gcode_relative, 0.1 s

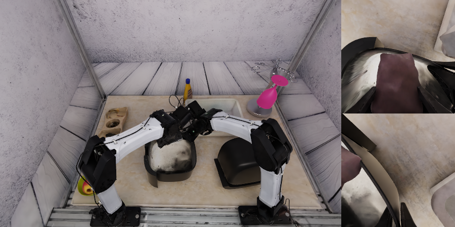R 342 2 101, 22 40 -89, 80 -59 -7, 9. L 292 85 165, 41 6 -91, 30 -95 7, 53. Camera -176 53 880, 65 2 -76, 0 -100 -3

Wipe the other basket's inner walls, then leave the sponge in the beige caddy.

T1 G91 G1 X0.0 Y0.0 Z0.0 A0.1 B0.1 C0.1 S0.0
T2 G91 G1 X-1.8 Y0.8 Z-11.9 A0.1 B0.2 C0.1 S12.6
